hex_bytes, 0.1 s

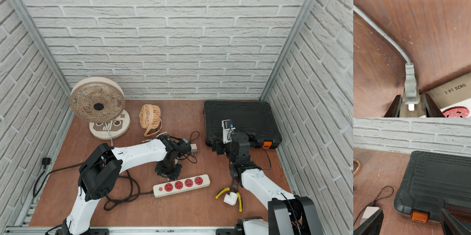R 200 728 488, -13 42 90, 99 -3 16, 75. L -35 853 347, 1 100 -6, 94 -3 -35, 29. Camera 881, 0 78 63, 100 0 0

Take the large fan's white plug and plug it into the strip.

8008008008008008002B38097F67F87EB8097EBA9E
